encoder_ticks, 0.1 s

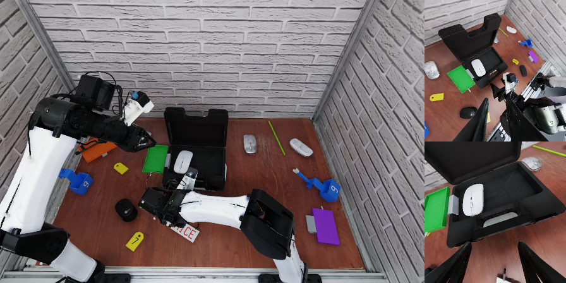R joints 68 114 84 -42 50 83, 282 37 116, 77 -12 -62, -32 -93 -21, 75. L joints -18 92 120 -85 27 11, 303 130 364, 32 -58 -75, -64 -71 28, 32. Camera -119 -43 881, 63 -1 -77, 0 -100 2
2818,3344,3002,1566,2619,2994,75,1845,3089,3411,1078,2353,2171,32

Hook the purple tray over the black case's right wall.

2802,3260,2944,1512,2578,3083,75,1761,3121,3390,1161,2272,2068,31
